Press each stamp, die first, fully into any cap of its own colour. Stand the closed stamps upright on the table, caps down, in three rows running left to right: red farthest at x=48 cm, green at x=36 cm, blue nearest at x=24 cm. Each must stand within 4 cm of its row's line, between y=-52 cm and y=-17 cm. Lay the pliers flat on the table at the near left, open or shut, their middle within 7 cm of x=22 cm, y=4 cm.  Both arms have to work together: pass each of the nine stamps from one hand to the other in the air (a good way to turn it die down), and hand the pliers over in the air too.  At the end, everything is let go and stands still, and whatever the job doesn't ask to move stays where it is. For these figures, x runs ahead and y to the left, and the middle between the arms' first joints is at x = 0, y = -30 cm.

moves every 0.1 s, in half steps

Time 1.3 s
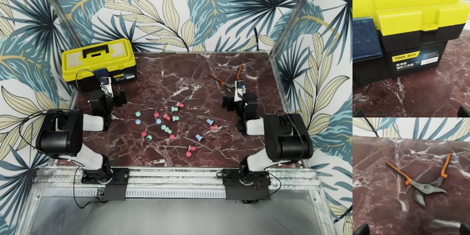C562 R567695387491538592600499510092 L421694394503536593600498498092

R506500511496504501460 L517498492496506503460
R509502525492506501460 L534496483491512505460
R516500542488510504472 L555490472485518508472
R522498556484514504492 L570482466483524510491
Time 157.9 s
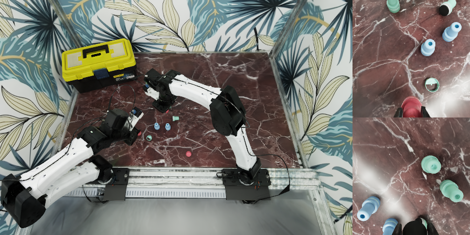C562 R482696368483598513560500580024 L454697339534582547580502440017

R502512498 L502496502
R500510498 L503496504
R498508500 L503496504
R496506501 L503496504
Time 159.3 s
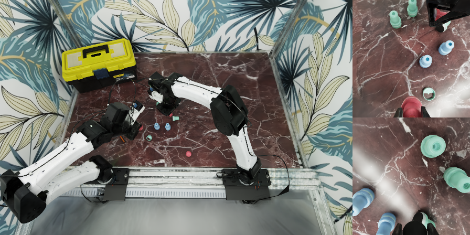C562 R488701366486599507564503577024 L457689344535580549581501441017

R552464497484526518490 L524458545497490504490
R552460493483530522490 L525464547497488504490
R557466486477532523490 L527464549497488504490
R568472479473534524490 L531466552499488504490
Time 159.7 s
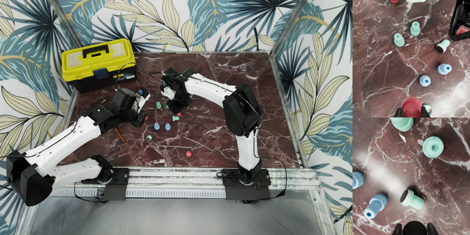C562 R499698365481598501574514566024 L463681353532581549583500445017

R570472480473536524490 L532472554499488504490
R570470480473536524490 L532480554499488504490
R566468479471536526490 L534482556499488504490
R566470477471536526490 L536486558499488504490
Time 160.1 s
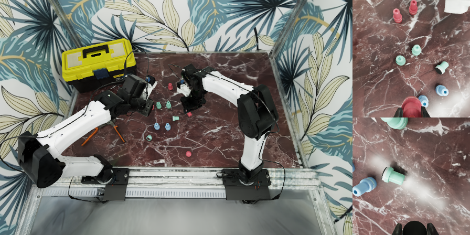C562 R512696364472596494583527548024 L471676363530581550586500449016

R569472471469534524490 L538490557499488504490
R568472469469534524490 L538496557499488504490
R568472469469534524490 L540500557499488504490
R568472467467534525490 L540504559499488504490
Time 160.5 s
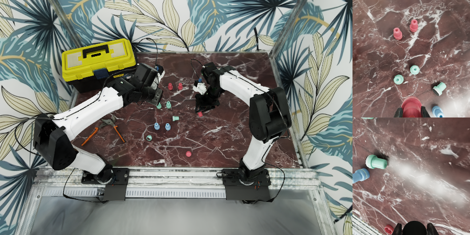C562 R526694363462592489587540528024 L479674373528581551588499453016

R568472465467532525490 L542506559499486504490
R554472467471526522490 L542512557499486504490
R540474468477520521490 L542518557499486506490
R516476472484510516490 L542524555499488506490
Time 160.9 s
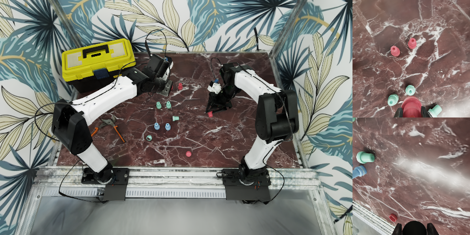C562 R537693362454588486588547508024 L488674384526581553591499458016

R502478473490504513490 L542528555499488506490
R493480479493500511490 L541534553499488506490
R494482483495500511490 L541536553499488506490
R494482483495500511490 L541542551499486506490
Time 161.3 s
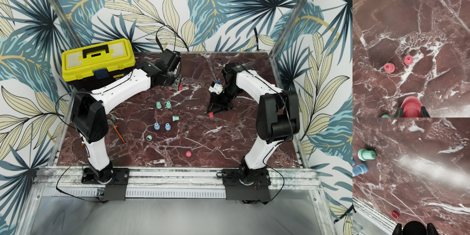C562 R537692361452586484587549507024 L496677394524580555593499462016

R496482484495500509490 L541548549499486506490
R496486486495500507490 L539554547499486506490
R497490492 L538558545499488506490
R499496496 L538562543499488506490
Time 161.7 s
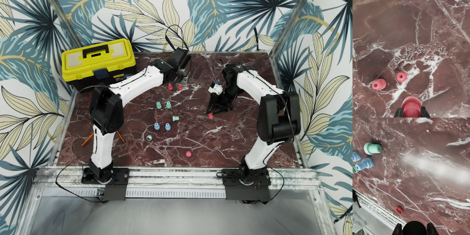C562 R536690358449584482585552506024 L505683402521580556594498467016

L538564541499488506490
L535570538501488506490
L533574536501488506490
L531580532501488506490
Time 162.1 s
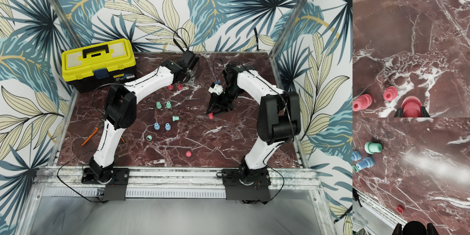C562 R536690358449584482585553506024 L512692408518580557596499471016

L531580532501488504490
L519574522503490504490
L508564511503492504490
L498558502501494506490
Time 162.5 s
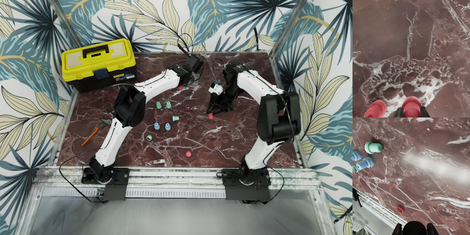C562 R536690358449584482585553506024 L515700412517580558597498474016

L494562499497496508490
L489576493494498513490
L487586490490498515490
L484594486488498518490
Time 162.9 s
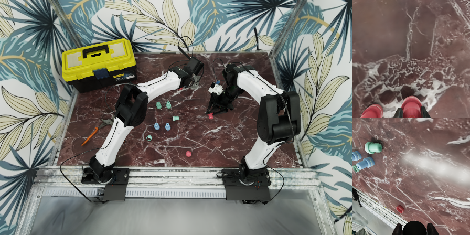C562 R536690358449584482585553506024 L516706412516581557597499475016

L482596484488498518490
L485554490494498513516
L489510495501498506516
L489506493499498506514
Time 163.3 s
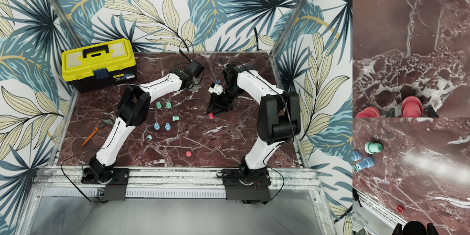C562 R536690358449584482585553506024 L516710412514582556597500475031

L489502493
L491474495504498501500
L494444499508498497500
L496422501511498494500
L490402485518500498500
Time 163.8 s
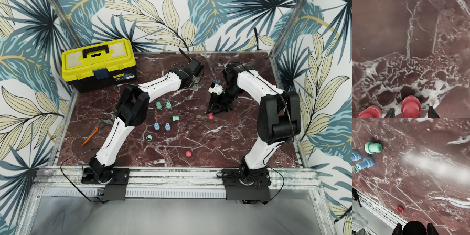C562 R536690358449584482585553506024 L516706412516580557597499475031

L484394468523504503500
L483418466519504508500
L482436458526506511500
L477454451532508514500
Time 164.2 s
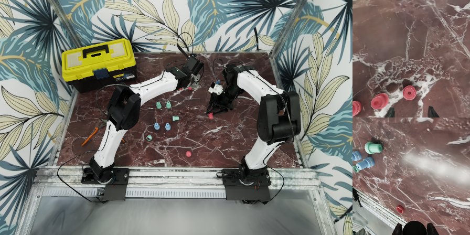C562 R536690358449584482585553506024 L514694406517575564596501473031

L465468434537510519500
L471454435543510518500
L476440443550510513500
L477436449552510511500
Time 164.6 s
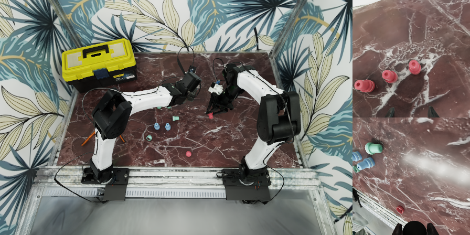C562 R536690359449584482585553506024 L510692393516566573593515466031

L473440447552508513507
L471444447552508513507
R488496504498502502490 L470446443550508513500
R475492507496504503490 L468446442550508513500
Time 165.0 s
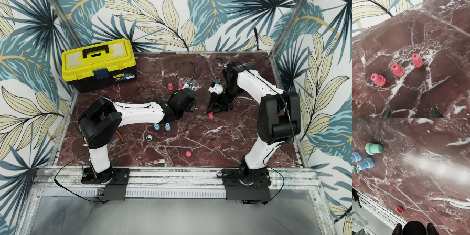C562 R536690359449584483585553506024 L506689382519551584588528463038

R451484513493508505490 L468444440550506513500
R431480513487512506490 L468444440550506511500
R417482513481514509490 L467446438550506511500
R413486512475518511490 L465446438550506511500
